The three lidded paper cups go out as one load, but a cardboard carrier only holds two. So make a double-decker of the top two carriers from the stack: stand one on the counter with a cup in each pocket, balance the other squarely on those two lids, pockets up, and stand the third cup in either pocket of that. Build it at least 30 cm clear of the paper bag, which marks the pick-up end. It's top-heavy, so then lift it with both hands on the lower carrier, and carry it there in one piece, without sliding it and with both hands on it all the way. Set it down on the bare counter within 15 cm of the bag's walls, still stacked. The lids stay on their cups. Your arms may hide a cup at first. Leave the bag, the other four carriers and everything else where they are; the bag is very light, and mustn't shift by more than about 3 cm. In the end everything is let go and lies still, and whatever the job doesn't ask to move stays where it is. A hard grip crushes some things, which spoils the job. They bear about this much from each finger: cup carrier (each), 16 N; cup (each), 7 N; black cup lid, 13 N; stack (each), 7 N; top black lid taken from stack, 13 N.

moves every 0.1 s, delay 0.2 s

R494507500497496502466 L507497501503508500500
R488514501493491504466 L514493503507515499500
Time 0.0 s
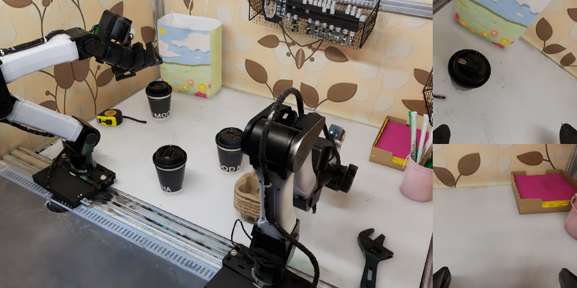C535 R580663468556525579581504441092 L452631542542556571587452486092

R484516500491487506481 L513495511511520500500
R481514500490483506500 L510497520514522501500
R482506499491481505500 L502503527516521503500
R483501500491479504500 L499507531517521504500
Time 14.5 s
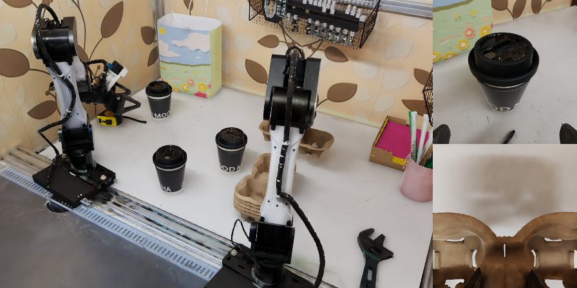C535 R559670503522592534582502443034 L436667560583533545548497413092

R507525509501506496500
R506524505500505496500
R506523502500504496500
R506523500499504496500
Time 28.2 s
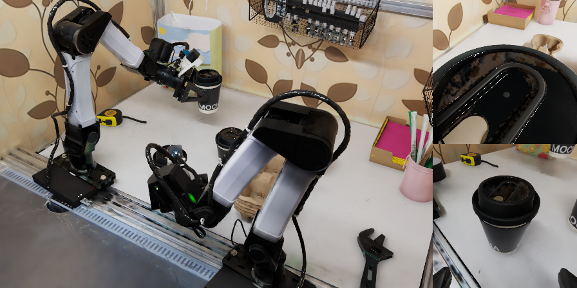C535 R478668453479534592597498523091 L498654545594532488488496401076

L531508488500507502500
L530510488499505502500
L531512487499505503500
L538511485499506503500
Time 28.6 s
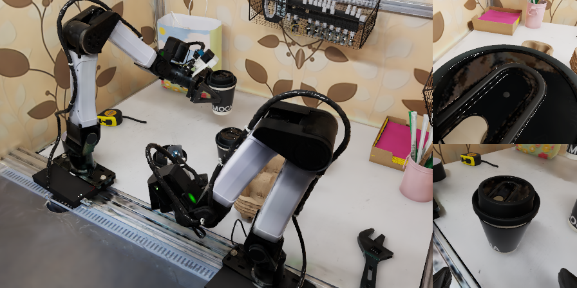C535 R478668453479534592597498523091 L509652540592532479478497402076

L532510487500505502500
L529512486499504503500
L530514485499503504500
L537514482499504504500
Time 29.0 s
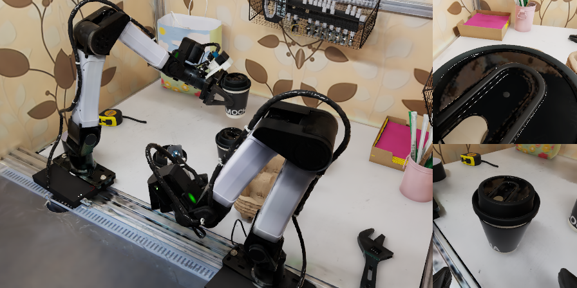C535 R478668453479534592597498523091 L520652534590532471470497405076

L530514484499503503500
L529514485499503503500
L531514486499503503500
L538512483500504502500
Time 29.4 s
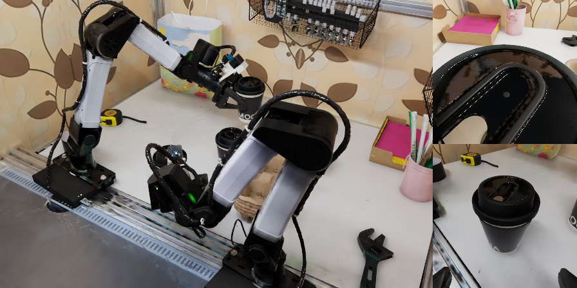C535 R478668453479534592597498523091 L529652526588532465464497407076

L531514484500503503500
L530515483501504502500
L532516485501503501500
L535516487502503500500
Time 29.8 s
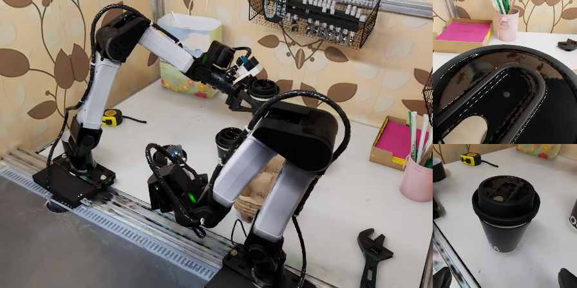C535 R478668453479534592597498523091 L539651520586531459458498409076

L531527487501503500500
L525535489501502499500
L515544496501500501500
L509545500
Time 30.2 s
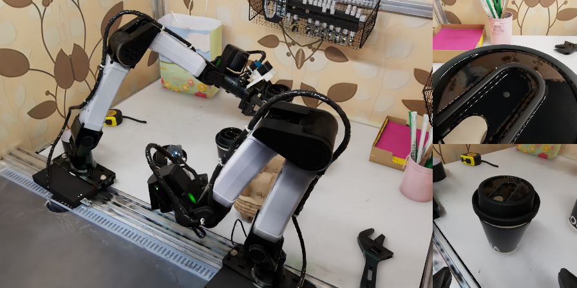C535 R478668453479534592597498523091 L549654515584531455453499412076

L505539502
L503528502
L501529500501499501500
L500530500
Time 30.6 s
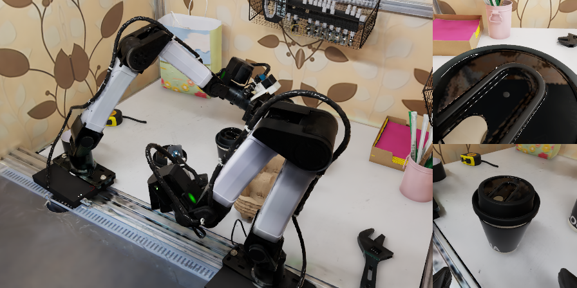C535 R478668453479534592597498523091 L550663515584531455453499412076

L499533499500499503500
L499534499500499503500
L498533499500499503500
L498530499
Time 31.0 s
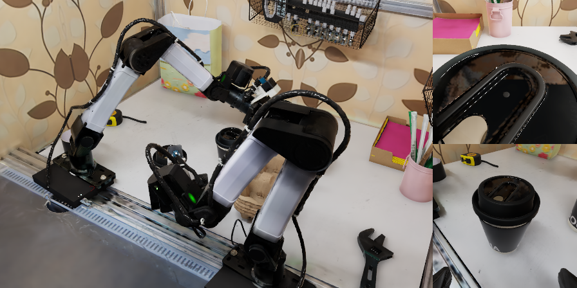C535 R478668453479534592597498523091 L551666515584531455453498412076

L498530499500499503500
L498530499500499503500
L498530498500499503500
L497527498
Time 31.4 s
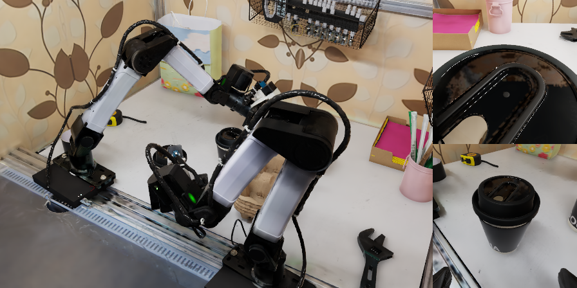C535 R478668453479534592597498523091 L551668515584531455453498412076

L497524498
L498523499
L498522499
L498522499
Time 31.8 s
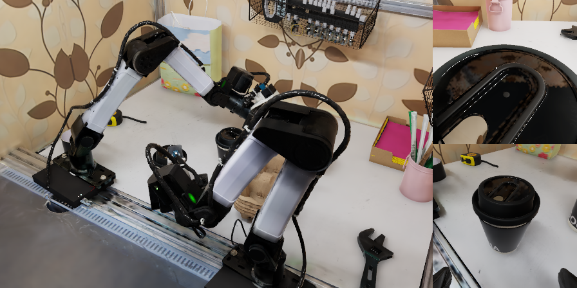C535 R478668453479534592597498523091 L551669515583532455453498412076

L498520499
L499513499
L500503499
L500502500
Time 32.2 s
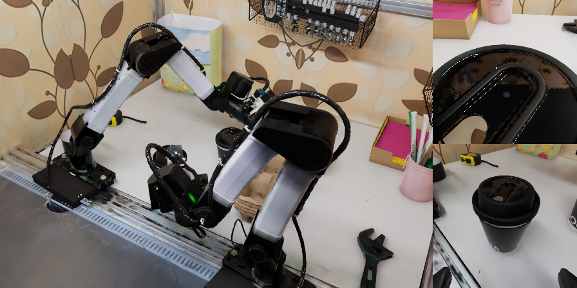C535 R478668453479534592597498523091 L550674515583533455454497411076

hold
hold
hold
hold
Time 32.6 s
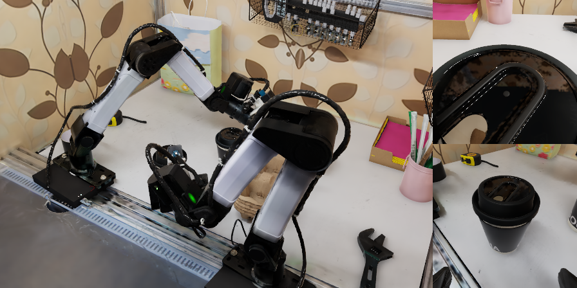C535 R478668453479534592597498523091 L550674515583533455454497411076

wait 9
R494497505501499503500 L500501500500500500516
R488494509502498505500 L500501500500500500516
R487500520501500504500 L498499500500500500509
R488508530501503501500 L497494500
R487511537500505500500 L492487504500499498500
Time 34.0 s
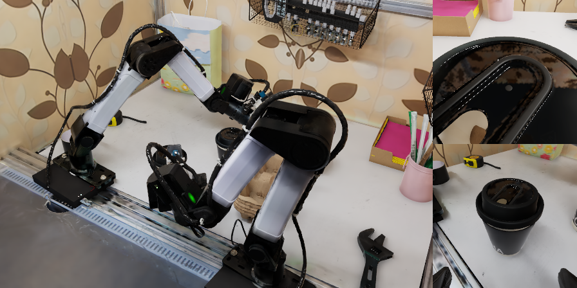C535 R477668454478533592597500523091 L550676515583534456455497411091

R484509538501506501500 L488481507500498497500
R484505537502506502500 L476477510500498498500
R486504535502506502500 L467473511499497499500
R490504530502505502500 L463470521499497498500
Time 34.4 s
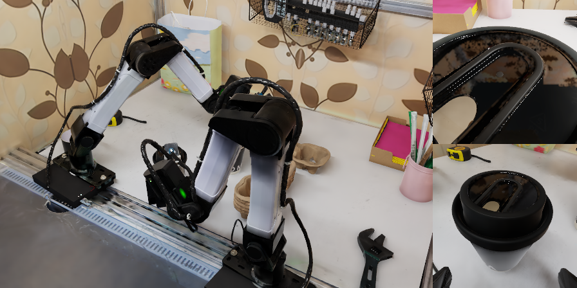C535 R475674465487535593599497515091 L547677515583535457455497411091

R492503525501504502500 L463468527500497496500
R494502518 L472467524501499494500
R495501513 L471467521502500492500
R496502510501501500500 L469467519503500491500
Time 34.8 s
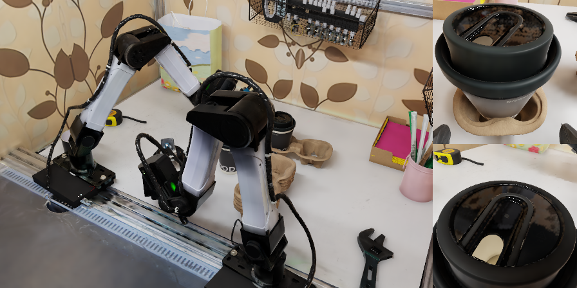C535 R474676472492535593600498509091 L535675523585538462462494408091

R497502509 L473468515502501492500
R497501507 L470469506503501492500
R498499506 L466471495502502492500
R498499506 L461474486502503493500
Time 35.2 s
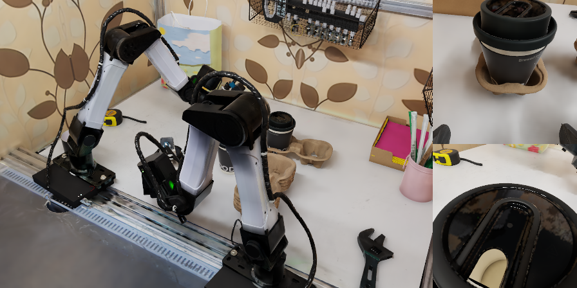C535 R473677474492535593600498509091 L526674529586537466465496406091

R498499506 L462473486502502492500
R498499505 L463471487503500491500
R498500504 L462472486503499491500
R499501502 L464473482503499491500
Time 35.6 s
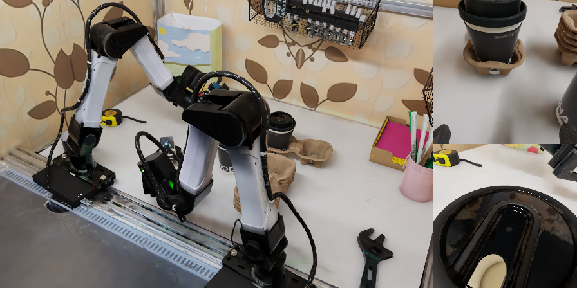C535 R473676475493534594600498508091 L512674524586538466466493406091

L468474479503499491500
L473476478503499492500
L481478477503500492500
L488479479503501493500
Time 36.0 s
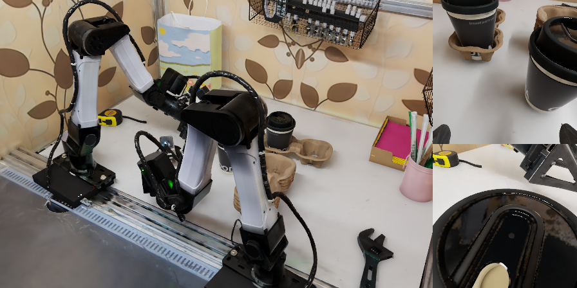C535 R473677475493534594600498508091 L499672516587538468469494405091

L493482481502501493500
L496483483502501494500
L497484486502500494500
L498483490502500494500
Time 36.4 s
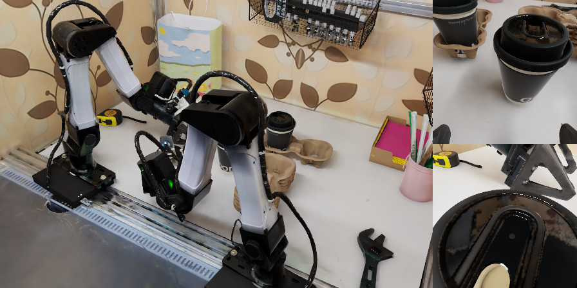C535 R473677475493534594600498509091 L494671509587537468468494406091

L501483495502500494500
L502483496501500494500
L502484495501500495500
L500485492501500495500
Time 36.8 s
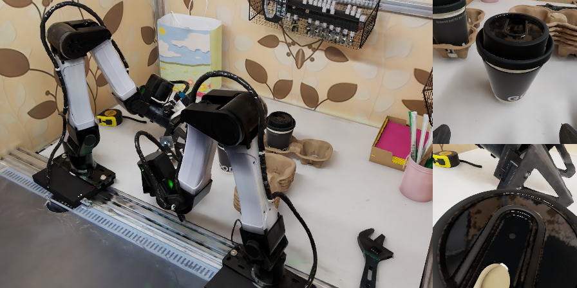C535 R473677475492534594600498509091 L493671506587537468468495406091

L500484492502500495500
L500485492501500494500
L502484496501500494500
L502485499501500494500
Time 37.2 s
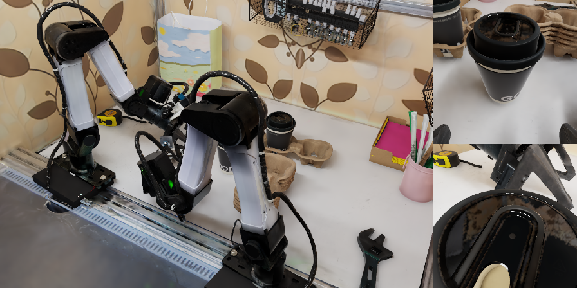C535 R473677475492534594600498509091 L492671503587537468467495406091

L504484501502500494500
L503484501502500494500
L503484501502500495500
L503484500501500495500
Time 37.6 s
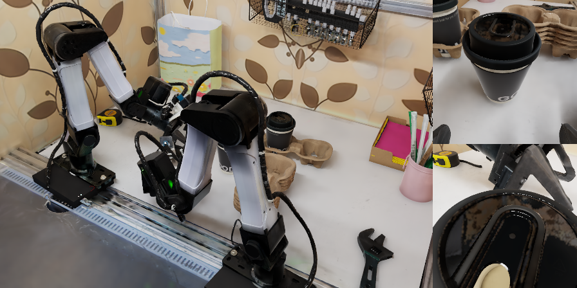C535 R473677475492534594600498509091 L492671503587537468468495406091

L503486500501500495500
L502492500500501497500
L501497499
L500499498
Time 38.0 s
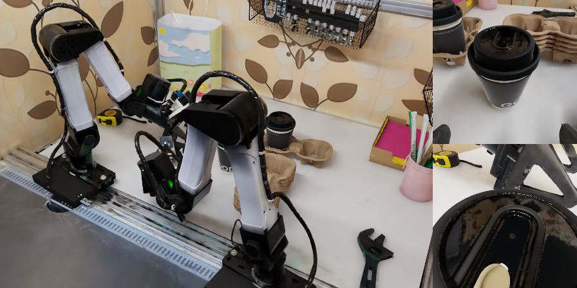C535 R473677475492534594600498509091 L493668503589534469468498405091

hold
hold
R500500500500500500484
R500500500500500500484
R500500500500500500491
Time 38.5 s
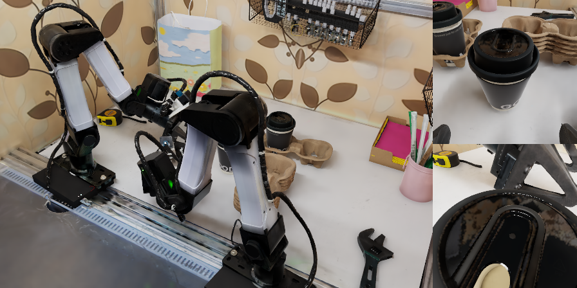C535 R473677475492534594600498509084 L493667503589533468467497406091

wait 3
R500497500
R500495500500500501500
R500483500
R500471500501500502500
R500457500
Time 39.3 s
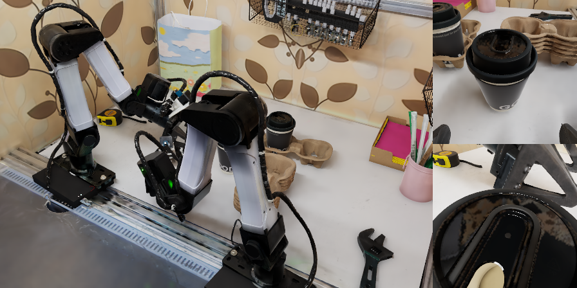C535 R473677475493535594600498509076 L493667503589533468467497406091

R500450500501500501500
R501461499
R504474498497501496500
R505492497496501495500
